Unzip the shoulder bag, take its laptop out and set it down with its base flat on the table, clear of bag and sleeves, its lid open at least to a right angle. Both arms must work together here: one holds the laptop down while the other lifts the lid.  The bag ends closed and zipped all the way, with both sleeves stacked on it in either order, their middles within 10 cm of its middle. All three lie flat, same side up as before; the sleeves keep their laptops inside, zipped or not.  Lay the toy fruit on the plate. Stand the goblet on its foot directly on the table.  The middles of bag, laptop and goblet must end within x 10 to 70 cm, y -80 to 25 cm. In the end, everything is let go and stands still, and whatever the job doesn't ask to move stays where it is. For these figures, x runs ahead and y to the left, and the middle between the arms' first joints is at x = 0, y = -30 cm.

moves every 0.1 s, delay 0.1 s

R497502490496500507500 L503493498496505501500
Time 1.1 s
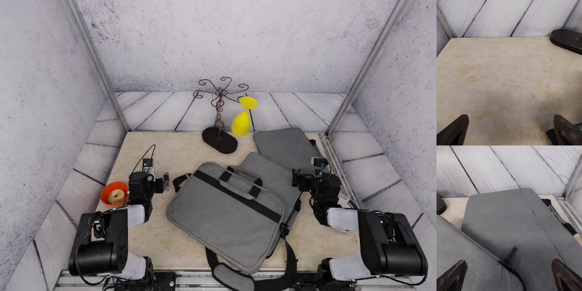C548 R595690381500532595600503499091 L434697381502542591600498499091

R494504479493500514500 L507486496492510502500
R491505470489500520493 L511477495489515503491
R489509466487500524493 L512470495488517504491
R488515465484499526493 L514476490484519504490
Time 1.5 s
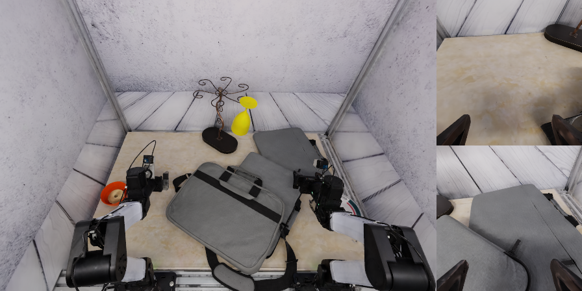C548 R594689376497535594599513498087 L436692381508548588600499492084

R487521463482499527500 L516485485480521504495
R486522462481498527495 L519489481478522503492
R484520462482498528500 L522490479477523503494
R484520461482498528494 L526493479480524505495
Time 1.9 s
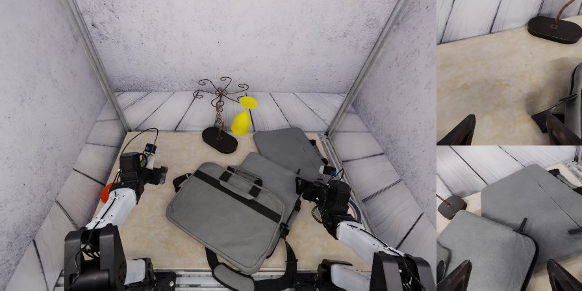C548 R592690367488543590593536495080 L439683380520560578597502474074

R483519461481498528500 L530499479482525507500
R484520463481497528494 L534506478485526509500
R484519466482497528500 L539507480489527511500
R486522472482498528500 L539505483492528511500
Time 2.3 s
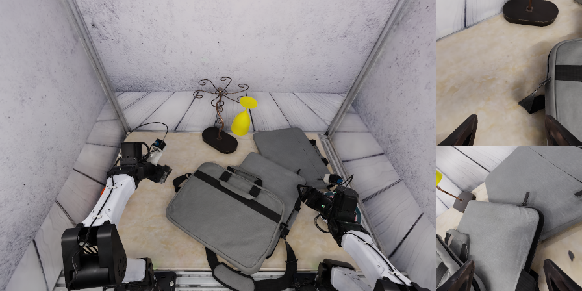C548 R589692357477550584582556489073 L447680377530572563588505453070

R487523478482498528500 L539504487494527512500
R491522487483499528500 L537503489496526512500
R494521494484499528500 L536504490496526513500
R496520500485499528495 L534504490496525513500
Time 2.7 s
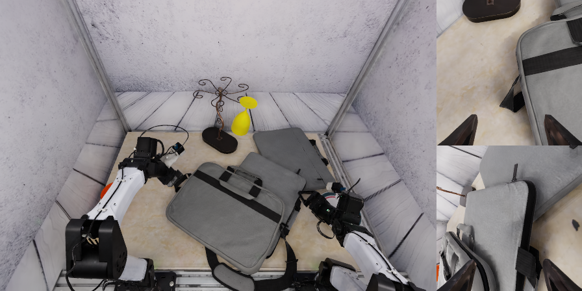C548 R589699352466555576565572477072 L460681373537578550571511430070

R498513505488500527495 L533503491497524514500
R501504512492500525500 L532503490497524514500
R503499516495501524500 L532503490497524514500
R501495513498500518500 L531504491496524514500
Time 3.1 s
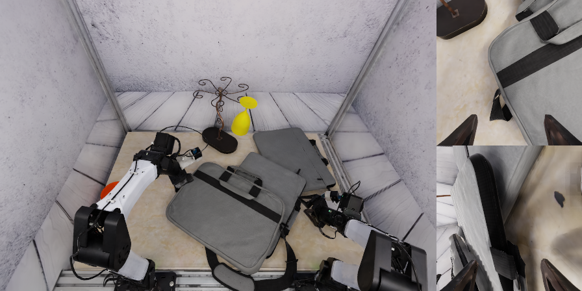C548 R590709352452558566541581458067 L473682371538585537545518413070

R498492508501499511500 L531504490496524514500
R496489506503498506500 L531505489496524514500
R497489506504498504500 L530505488496524514500
R498491505503498503500 L530505488496524515500
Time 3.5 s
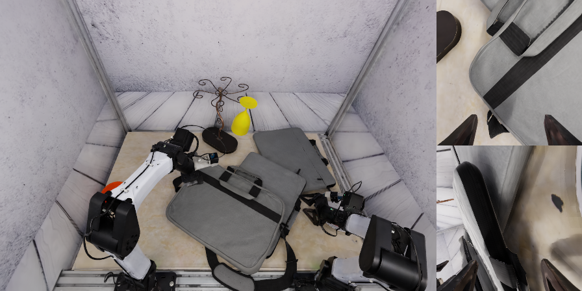C548 R590710353449555565534583456067 L485682369536590526520521404070

R498491505503498502500 L529505488496524515500
R499494504502498502500 L529506488495524515500
R499497502 L528506487495524515500
L527507487495524516500
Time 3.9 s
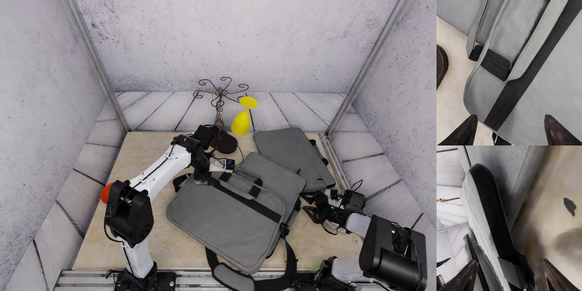C548 R589707354446552566533585459067 L497683368530594517492521402070

L526507486495524516500
L514506487495518512500
L510506487494516512500
L508505487494514512500
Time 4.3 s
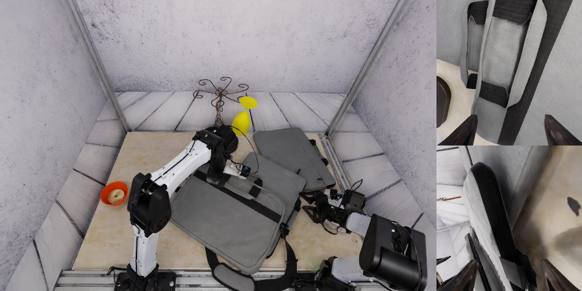C548 R589707354446552566532585459067 L507684366523597511470517406070

L511504490495514511500
L508506489495511509500
L504507487495510509500
L502505488495509509500
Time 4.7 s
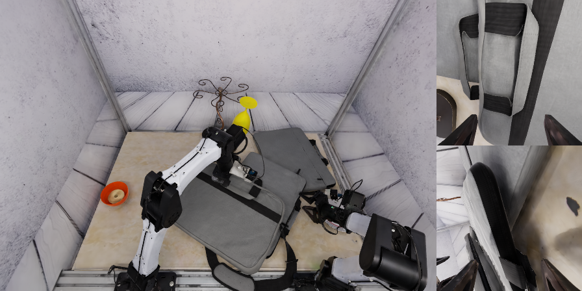C548 R589708354446552566532585459067 L511684366518598509459515410070

L503504491495508508500
L503505491495508507500
L502506490495507507500
L501506489495507508500
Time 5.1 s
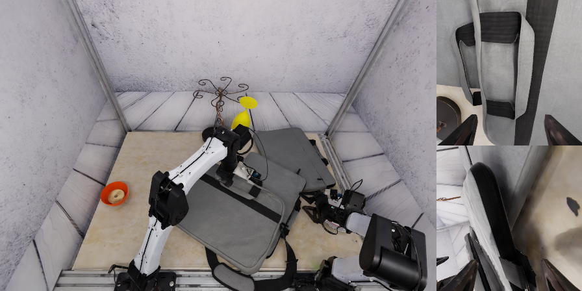C548 R589708354446552566533585459067 L514683366515599507452513413070

L502505490495506507500
L499505491495505506500
L495506491495503505500
L493506491496502505500
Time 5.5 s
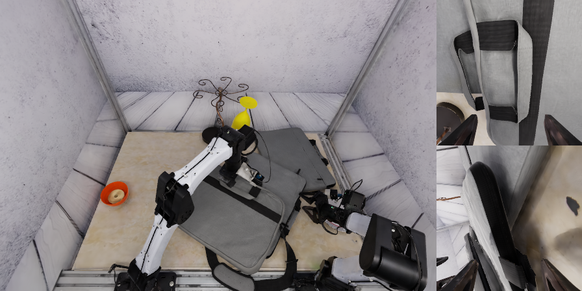C548 R589708354446552566533585459067 L517684365512599505447511416070

L494505493496501504500
L494505493496501504500
L494505492496501504500
L496505494497500503500
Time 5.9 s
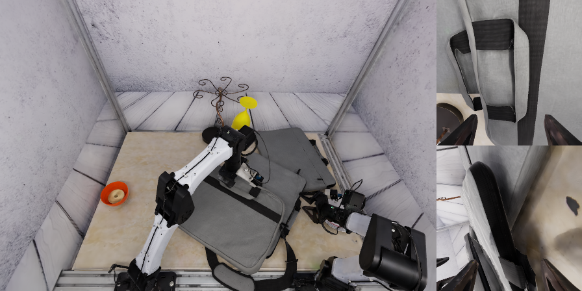C548 R589708354446552566533585459067 L516684365511599504446509416070

L497504496498500503500
L499504497
L500503498
hold
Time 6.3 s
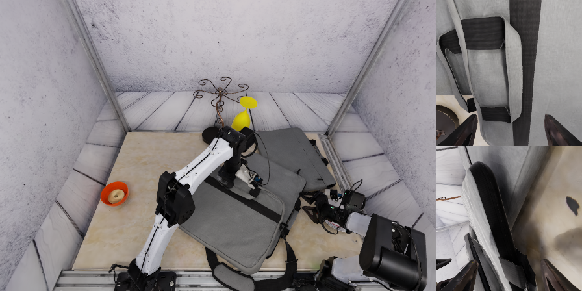C548 R589708354446552566533585459067 L515685364508600502446506416070

L501498501
L501497502
L501498502
L500498501
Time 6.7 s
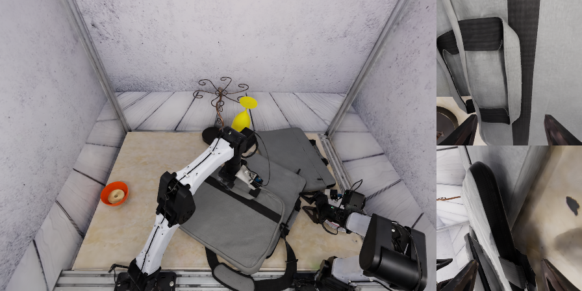C548 R589708354446552566533585459067 L515685363508600502445506416070

hold
hold
R494502507501500501500 L504513498497500502500
R489504514503500502500 L508524495495500503500
R487504517504501503500 L510530494494500505500
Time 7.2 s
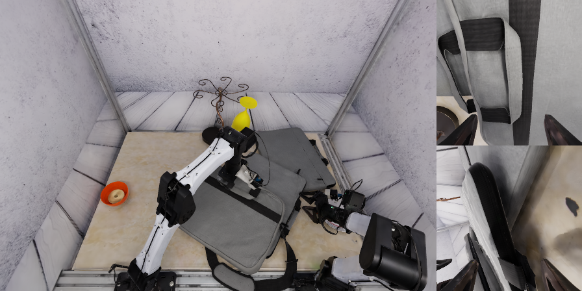C548 R589709355446552566532585459067 L515687363507600501445504416070

R485503518505501503500 L509526494495499503500
R486502517505502503500 L506517497
R487501516504502503500 L503509499
R489501513504502503500 L502508499
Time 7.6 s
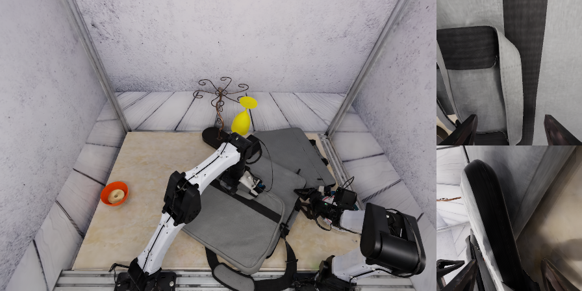C548 R585710360444549567530587462067 L517694362503600497445499417070

R491500510504502502500 L501507499
R492500508503502502500 L502504500
R491500507503501502500 L502502500
R491501506502501502500 L502503500
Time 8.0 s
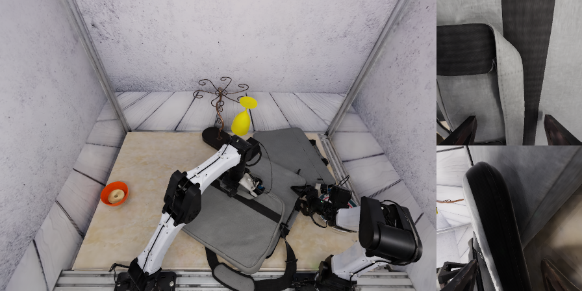C548 R583710364444546569529589464067 L517697362502600496445498416070

R491501506 L502505499
R493500504 L502505499
R495499502 L502504499
R496499501 L502503498
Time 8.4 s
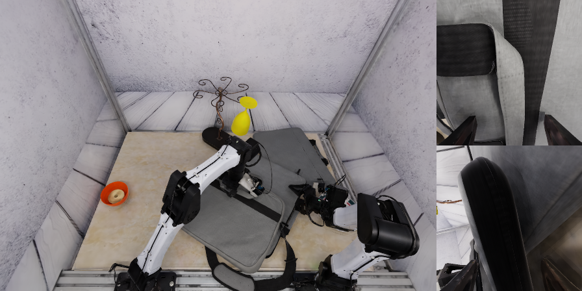C548 R581711366444545569528589464067 L517698362502600498446499416070

R496499500502500501460 L502503497499500498460
R496500500502500501460 L502503497499500498460
R495500499501500502460 L500502495498500499460
R497507495495502503460 L500501494497500500477
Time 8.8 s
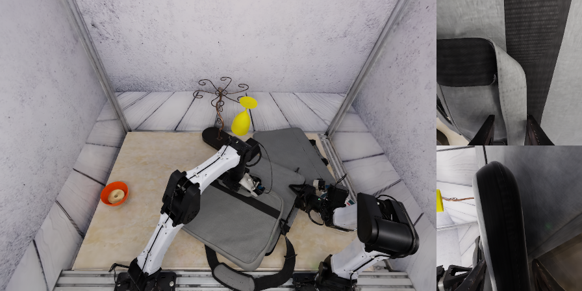C548 R581709367443541571530591471047 L518698363504600499446502416027

R497507494494502503460 L499500494497500500486
R497507494493502503460 L499500494497500500490
R497507494493502503460 L499500494497500500491
R497507494493502503490 L499500494497500500491
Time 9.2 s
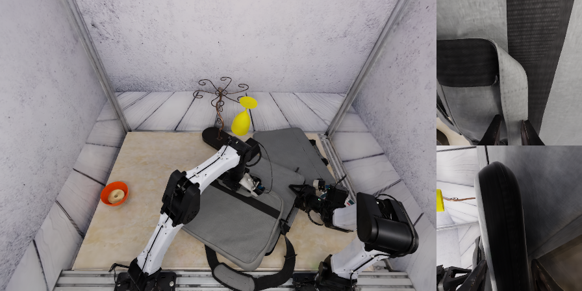C548 R581709367444541572530591472046 L518698363504600499446502416018

R498506496494501503490 L499500494
R499506496494501503490 L500500494
R499506496495501503490 L500500494
R499506496495501503490 L500500495
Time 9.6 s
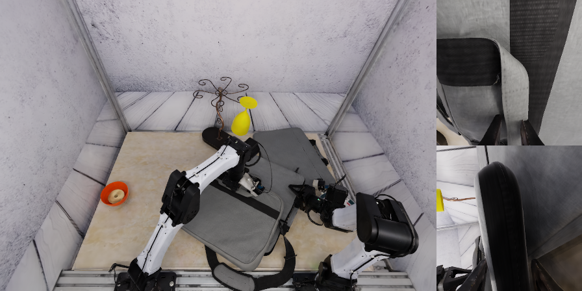C548 R581709367444541572530591472046 L518698363504600499446501416018

R499505496495501503490 L499500496
R499505496495501503490 L499500496
R499505496495501503490 L499500496
R499505496495501503490 L499500496
R499505496495501503490 L500500497
R499505496495501503490 L500500497
R499505496495501503490 L500500497
R499505496495501503490 L500500497
R499505496496501502490 L500500497
R499505496496501502490 L500500497
R499505496496501502490 L500500497
R500505497496501502490 L500500498
R500505497496501502490 L500500498
R500504497496501502490 L500500498
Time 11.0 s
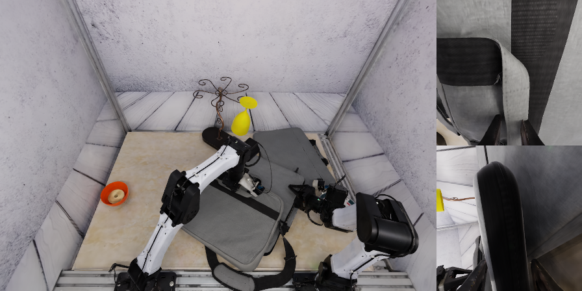C548 R580709367443541571529591471046 L518698363504600498446500416018

R500505497496501502490
R500505497496501502490
R500504497496501501490
R503504508498501503490 L500497499
R506503519500501504490 L500494499
R510500528502501505490 L500491500
R516498533504503503490 L501489503
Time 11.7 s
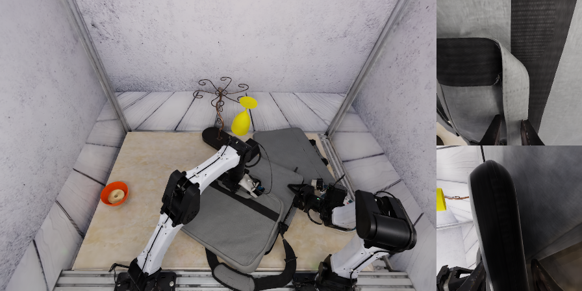C548 R579709368439538569525592471046 L517698361503600496446498416018

R527487527509507503490 L501489506
R536477521513510503490 L500490508503499498490
R547468522517513503490 L500490509504499498490
R557460526520515503490 L500490510505499498490
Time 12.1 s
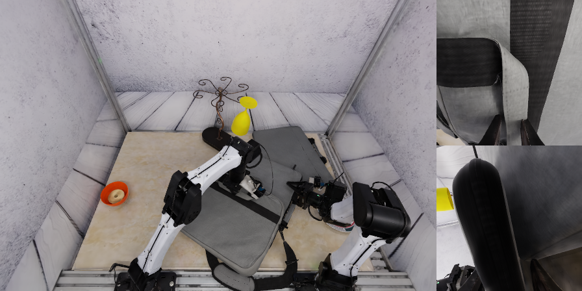C548 R579708371432532566515594471044 L518698359502600493445495417018

R564457537523518501490 L499491512505499498490
R556461536522516497490 L497491514506498499490
R556459542523517496490 L496491514506498499490
R551459539522515496490 L497491513506499499490
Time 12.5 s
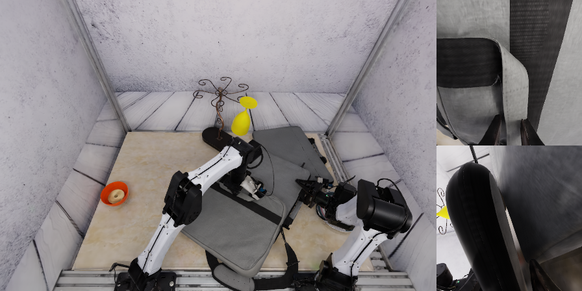C548 R588706373435523573505596474042 L519698358503600492444495417018

R557456541523516496490 L490494511505495499490
R552457535522516495490 L490495510505495499490
R560453536523518496490 L482497508504492500490
R554454531522517494490 L485496506504494500490
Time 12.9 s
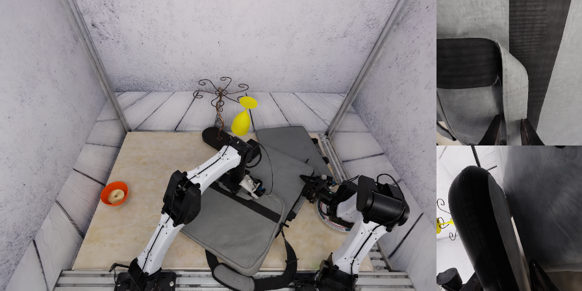C548 R593705379438517576499597477042 L517698360503600493446496416018

R550454530522516494490 L488495505505494499490
R553453528521520493490 L485496505506492499490
R558452528521523492490 L480499504505489499490
R553454524520521491490 L483499504505490499490
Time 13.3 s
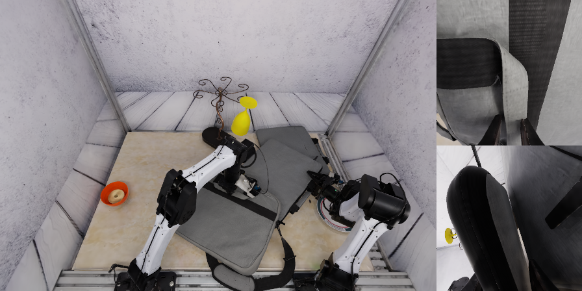C548 R602703384446513583495598481041 L512698359503600494452496413018

R551455522519520491490 L488499506504492499490
R558454522519524490490 L486502506504491499490
R568453523519529490490 L480505504504488499490
R565455522519528490490 L482505504504489499490
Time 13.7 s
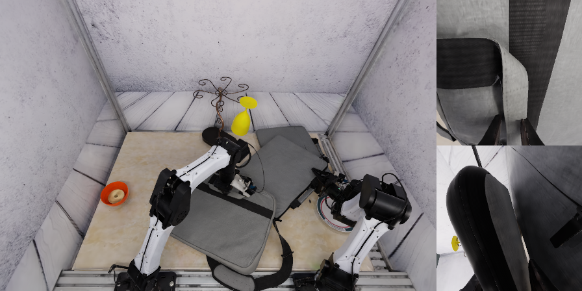C548 R607701386452512587494598483040 L507698359503600495458497409018

R560456520519526490490 L488504506503491499490
R554457518518523490490 L496504507504494499490
R562454518519527489490 L491507505504492499490
R559455517519525489490 L491507504503493499490
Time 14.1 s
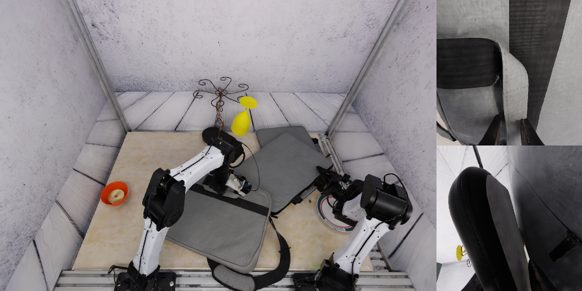C548 R611701388460511591492598484040 L503698359504600496463497407018

R558454517519524488490 L493507505503493500490
R555455515519523488490 L497508506502495500490
R565451517520528487490 L490511504502492500490
R561451516519526487490 L491511504502492500490
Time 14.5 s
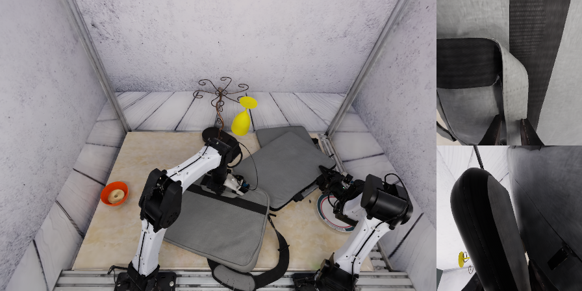C548 R615701389465512593490598484040 L502698359504600496466498406018

R559451515519525487490 L492510504502493500490
R555451513519523487490 L496510505502495500490
R552451512519521486490 L497510504502495500490
R547450511520519486490 L488512503502491500490
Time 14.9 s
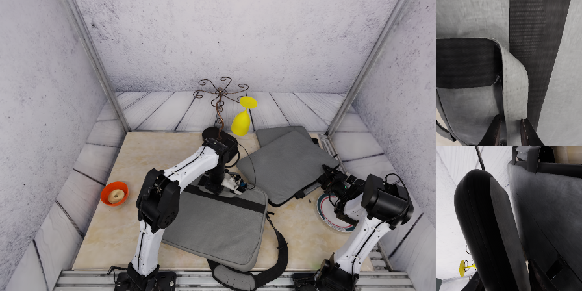C548 R619701390472512595489598484040 L500698359504600496469498405018

R544450511520517486490 L479515502502487500490
R543450510520517485490 L481515503502488500490
R541448510521515483490 L481514505502487500490
R535448509522512479464 L487504508505489497490
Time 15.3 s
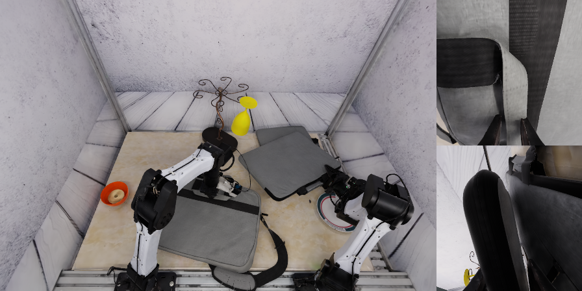C548 R622702391478513597483597482037 L493703357500600494477494403018

R531449507521510479464 L491499509507489495490
R526450506521508480464 L496497510508491495490
R517454505519505481490 L499496511509492495490
R506457503518501483490 L500497512509493495490
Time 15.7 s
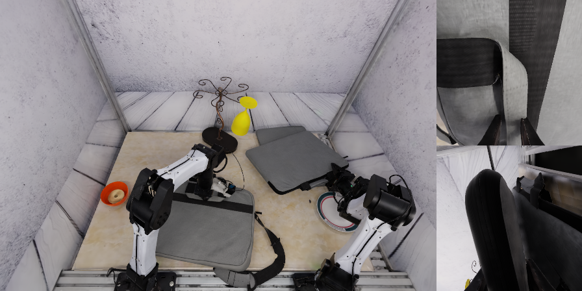C548 R631699392490512599486598487036 L487704356499600491485491402018

R497459503517497484490 L499498512509493495490
R492459503517495484490 L498498512509492495490
R492460503517495485490 L498499513509492495490
R492460503517495485490 L498499513509492495490
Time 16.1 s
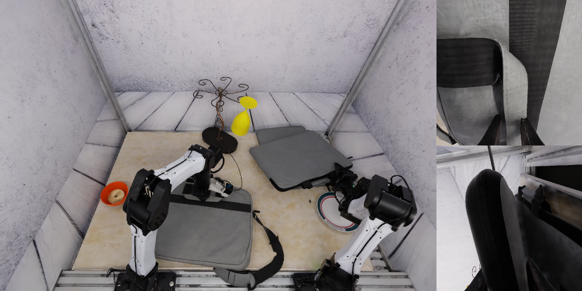C548 R633699392492512599486598487035 L485705355500600491488491401018

R493461503516496485490 L501499514509493495490
R495461502516496486490 L504498514509495495490
R496463502515497487490 L506498515510496496490
R496467501514498489490 L507497515510497496490
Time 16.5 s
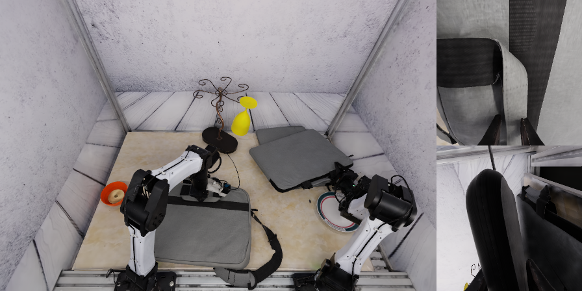C548 R633697392491510599491599490035 L483705355500600491492491401018

R497471501512498492490 L506497515510497496490
R498475500511499494490 L506497515510497496490
R498478500509499496490 L507498515509497496490
R499480500508500498490 L507499515508497496490
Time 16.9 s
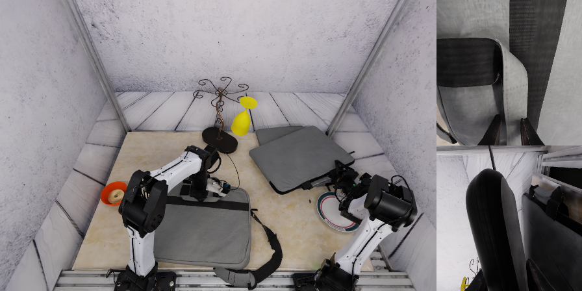C548 R632694392490505599498600494035 L483704355501600493492493401018

R500483500507500499490 L507500515507498496490
R501485500506501500490 L506499513506498497490
R501487500505501501490 L505498511505499498490
R501489500504501501490 L504498508504500498490
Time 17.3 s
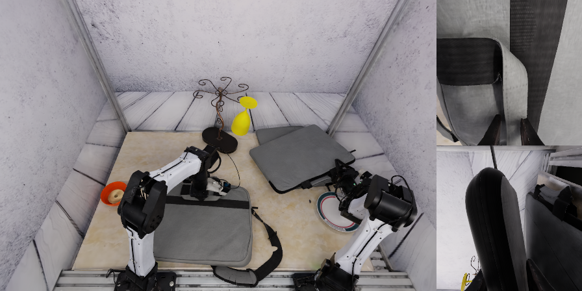C548 R632693393489503599500600497035 L483705356502600496495496400018

R501489500504501501490 L503498507503501498490
R501489500504501501490 L503498506503501499490
R501490500504501500490 L502498505503501499490
R501490500504501499490 L502498505
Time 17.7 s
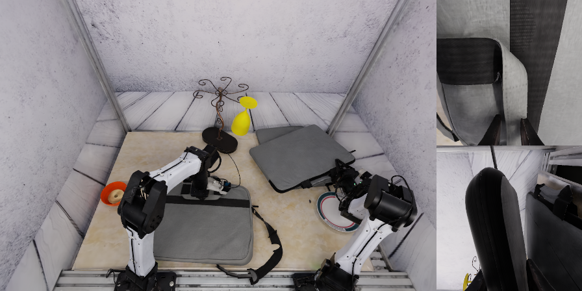C548 R632692393489503599498600497035 L484705357503600497496497400018

R500490500504500498490 L501498504
R500490500504500497490 L501498504
R500491500504500497490 L501498503
R500491500504500497490 L501498503
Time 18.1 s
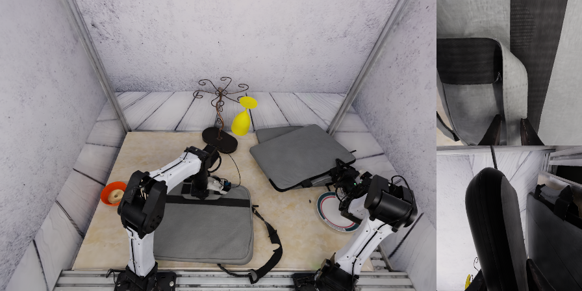C548 R632692393489502599497600497035 L484705357504600498496498400018

R499492500504500497490 L501498502
R499492500504500497490 L500498502
R499492500504500497490
R500492500504500497490
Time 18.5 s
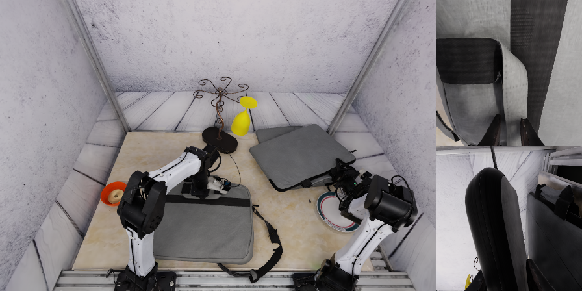C548 R632692393489502599497600497035 L484705358504600499496499400018

R500492500504500497490
R500492500504500497490
R500492500504500497490
R500492500504500497490
R500492500504500497490
R500492500504500497490
R500492500504500497490
R500492500504500497490
R500492500504500497490
R500492500504500497490
R500492500504500497490
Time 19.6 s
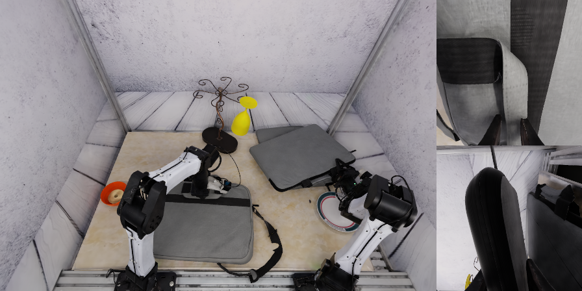C548 R632692393489502599497600497035 L484704358504600499495499400018

R500492500504500497490
R500492500504500497490
R500492500504500497490
R500492500504500497490
R500492500504500497490
R500492500504500497490
R500492500504500497490
R500495504503493497490 L500506499
R500498508502486497490 L500512499
R501503510499482497490 L500512499
